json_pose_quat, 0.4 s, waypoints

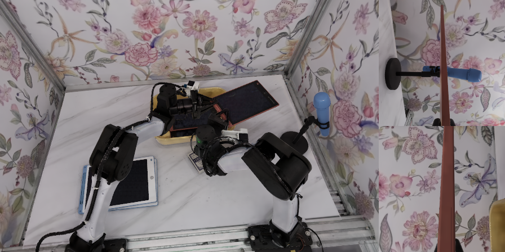R 403 -175 179, 82 -57 1, 2 2 -100, 5. L 452 -140 180, 7 -100 -1, 1 -1 100, 6. Camera -84 -14 847, 55 -3 -84, -8 -100 -2
{"right": {"position": [0.403, -0.175, 0.179], "rotation": [0.335, -0.317, 0.630, -0.625], "gripper": 0.005}, "left": {"position": [0.452, -0.140, 0.180], "rotation": [0.703, 0.710, 0.028, 0.024], "gripper": 0.006}}

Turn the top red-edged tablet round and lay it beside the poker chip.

{"right": {"position": [0.409, -0.164, 0.176], "rotation": [0.337, -0.350, 0.617, -0.619], "gripper": 0.000}, "left": {"position": [0.456, -0.142, 0.178], "rotation": [0.699, 0.713, 0.046, 0.029], "gripper": 0.003}}
